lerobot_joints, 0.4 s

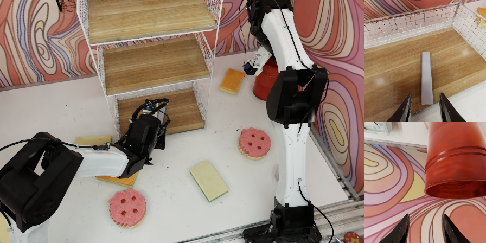R joints -7 135 143 -86 41 -109, 464 -470 214, 7 -67 -74, 99 13 -1, 43. L joints -47 116 59 24 -22 -12, 396 -29 67, 80 -30 -51, -36 -93 -1, 37. Camera -123 -9 789, 58 -12 -81, -22 -98 -1
{"right_j1.pos": -6.8, "right_j2.pos": 134.5, "right_j3.pos": 142.5, "right_j4.pos": -85.8, "right_j5.pos": 40.6, "right_j6.pos": -109.1, "right_grip.pos": 45, "left_j1.pos": -47.1, "left_j2.pos": 116.3, "left_j3.pos": 59.3, "left_j4.pos": 23.9, "left_j5.pos": -22.1, "left_j6.pos": -12.4, "left_grip.pos": 39}

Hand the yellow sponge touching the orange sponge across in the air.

{"right_j1.pos": -6.8, "right_j2.pos": 134.5, "right_j3.pos": 142.5, "right_j4.pos": -85.8, "right_j5.pos": 40.6, "right_j6.pos": -109.1, "right_grip.pos": 45, "left_j1.pos": -47.7, "left_j2.pos": 101.7, "left_j3.pos": 46.8, "left_j4.pos": 19.8, "left_j5.pos": -18.6, "left_j6.pos": -9.8, "left_grip.pos": 55}
